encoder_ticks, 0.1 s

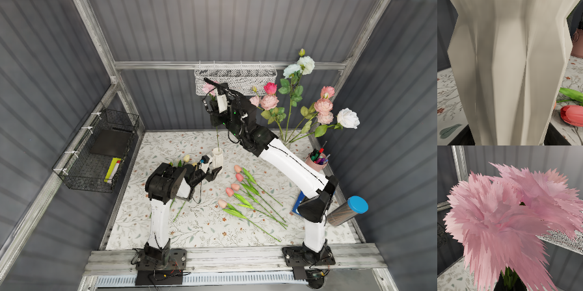R joints 45 113 125 -14 15 -1, 444 84 470, 86 51 -4, 51 -86 1, 2. L joints -17 125 42 77 33 3, 424 75 79, 63 -77 -9, -77 -64 2, 61. Camera -110 74 887, 64 -1 -77, -2 -100 0
2556,3334,3473,1890,2215,2042,2,1851,3471,2521,2929,2423,2078,61

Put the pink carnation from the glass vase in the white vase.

2559,3306,3361,1989,2216,2044,0,1851,3471,2521,2929,2423,2078,53
